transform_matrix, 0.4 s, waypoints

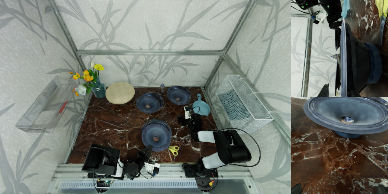R 374 -259 71, 88 12 -46, 17 -98 6, 97. L 109 14 104, 76 -64 -10, -9 4 -99, 28. Camera -116 47 890, 64 0 -77, 0 -100 0
right matrix: 0.443 0.170 0.880 0.374 0.130 -0.984 0.125 -0.259 0.887 0.059 -0.458 0.071; gripper: 0.097
left matrix: -0.642 -0.094 0.761 0.109 -0.766 0.043 -0.642 0.014 0.027 -0.995 -0.100 0.104; gripper: 0.028

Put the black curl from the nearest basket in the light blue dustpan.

right matrix: 0.443 0.170 0.880 0.374 0.130 -0.984 0.125 -0.259 0.887 0.059 -0.457 0.071
left matrix: -0.645 -0.095 0.758 0.109 -0.763 0.047 -0.644 0.015 0.026 -0.994 -0.103 0.104; gripper: 0.019
